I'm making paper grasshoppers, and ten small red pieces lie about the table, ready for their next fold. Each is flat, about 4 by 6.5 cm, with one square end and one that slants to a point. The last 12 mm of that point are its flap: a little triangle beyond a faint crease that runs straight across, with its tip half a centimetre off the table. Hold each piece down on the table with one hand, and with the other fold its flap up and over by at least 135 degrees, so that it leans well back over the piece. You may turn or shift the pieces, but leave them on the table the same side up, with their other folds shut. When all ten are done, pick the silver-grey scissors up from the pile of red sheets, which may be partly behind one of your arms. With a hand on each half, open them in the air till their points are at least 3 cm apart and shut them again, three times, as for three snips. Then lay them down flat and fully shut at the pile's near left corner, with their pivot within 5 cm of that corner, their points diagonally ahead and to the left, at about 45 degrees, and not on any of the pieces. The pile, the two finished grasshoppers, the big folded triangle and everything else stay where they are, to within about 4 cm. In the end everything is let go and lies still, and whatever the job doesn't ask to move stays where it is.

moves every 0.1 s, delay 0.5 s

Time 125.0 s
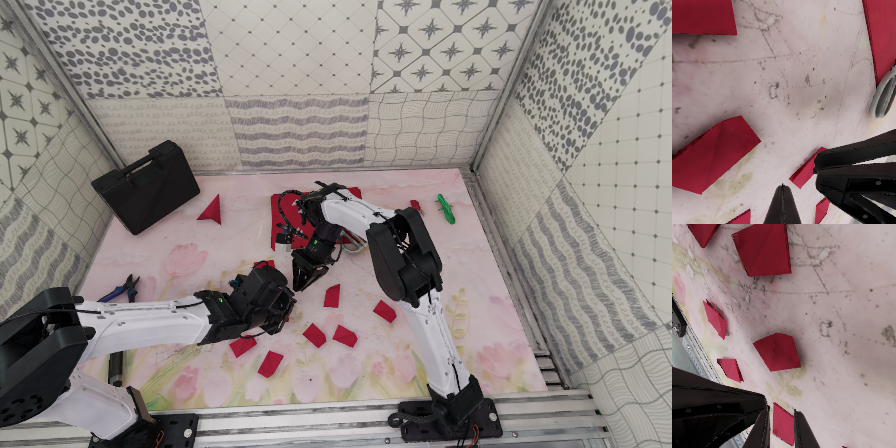C552 R479685347456575450551567555015 L476688340539576552545435561000

R535510512502495496500 L533505505504507496500
R532514510501495496500 L530505504503507496500
R527515508500495496500 L527503504503506496500
R520515504499495496500 L522501503503505496500
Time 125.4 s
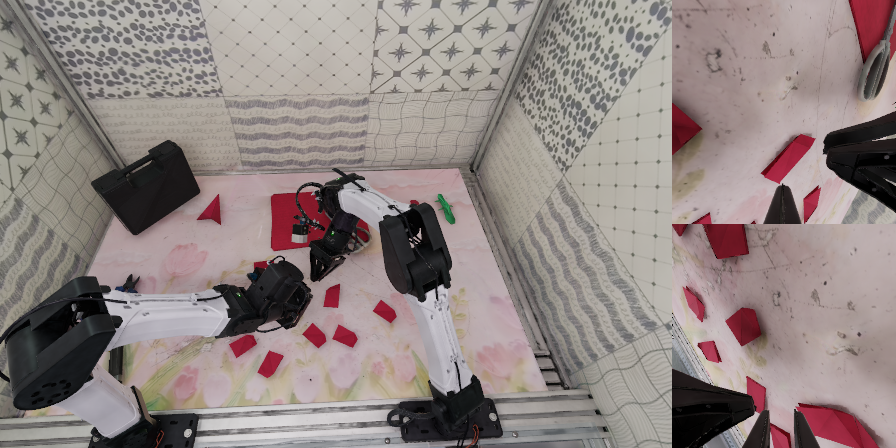C552 R489684353458577453551563558015 L485687343543574552547432556000

R513517499498496497500 L515504500502503497500
R507517495498496497500 L509507499502502498500
R504518493497497498500 L506508498
R504520493497497498500 L505509498
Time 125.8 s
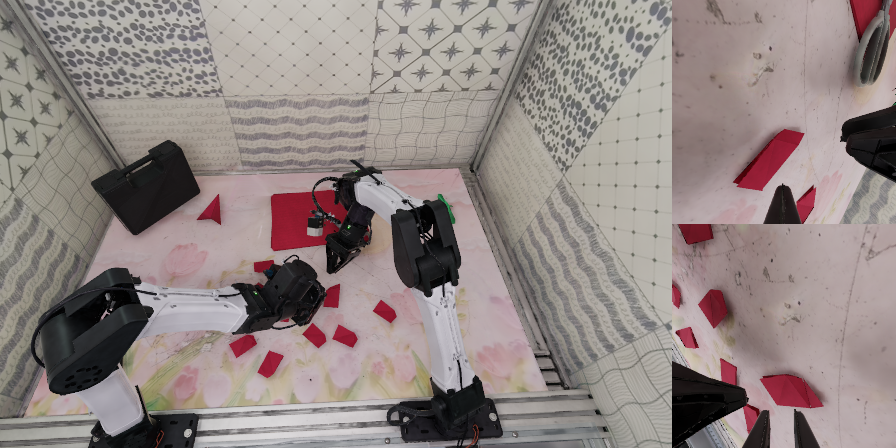C552 R498685358460580456551560562015 L494689345548571551549430552000

R504518494498498498500 L503508497
R503518495498498498500 L502510497
R502518494498498498500 L501512496
R502516495 L500513496
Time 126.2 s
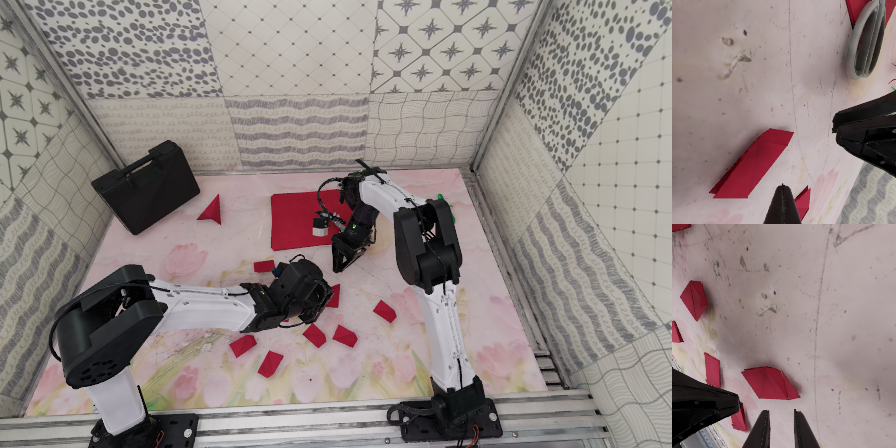C552 R501687359462581456551558563015 L497690346550569552549428549000

R503516495498498498500 L500513495
R502514495498498498500 L499513495
R502512495 L498512494
R503511495498498498500 L498512494
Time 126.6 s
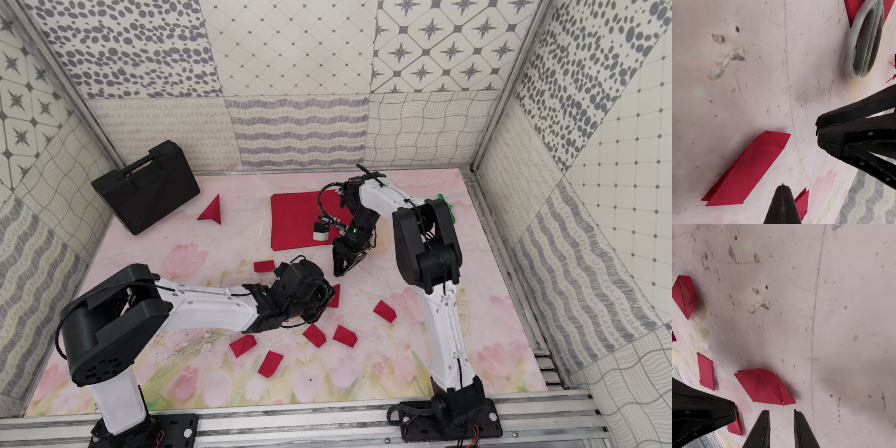C552 R502690358462581455551559563015 L498690347551568552548427548000

R503510495498498498500 L498511494
R502510495498498498500 L498511494
R502509495498498498500 L498511494
R502508496498498498500 L498509495
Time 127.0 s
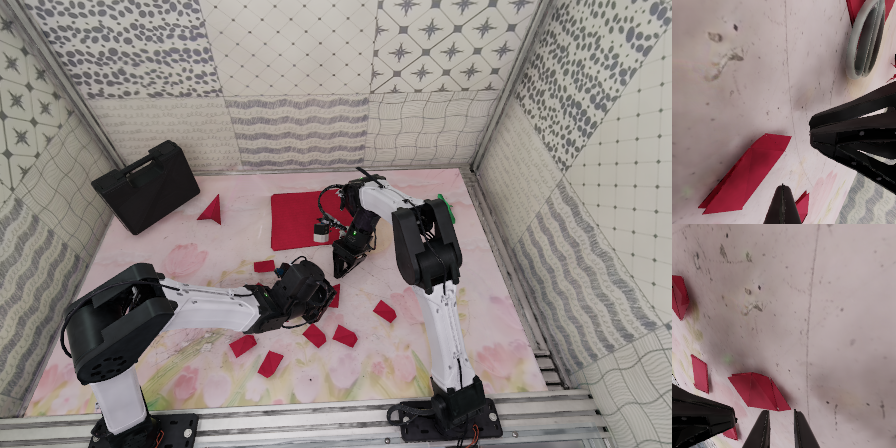C552 R502692358462581456551558563015 L499691347552568553548426548000

R501507496 L499505497
R500505497
R500502498
hold
